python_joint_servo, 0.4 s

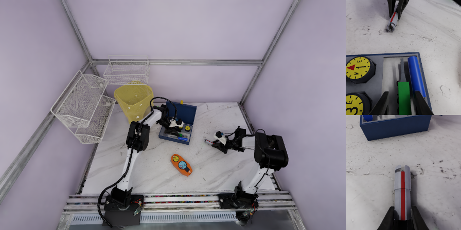R joints -13 106 43 -8 -51 -65, 338 -244 16, 37 71 -60, 88 -48 -2, 20. L joints -21 145 123 -68 55 88, 403 0 61, -31 -76 -57, -94 35 3, 28. Camera -128 64 901, 64 -2 -77, -2 -100 2
right.servo_j([-0.233, 1.842, 0.742, -0.142, -0.898, -1.129])
right.gripper.move(0.020)
left.servo_j([-0.365, 2.535, 2.142, -1.187, 0.955, 1.534])
left.gripper.move(0.028)

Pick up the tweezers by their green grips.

right.gripper.move(0.000)
left.servo_j([-0.367, 2.536, 2.140, -1.170, 0.962, 1.531])
left.gripper.move(0.029)
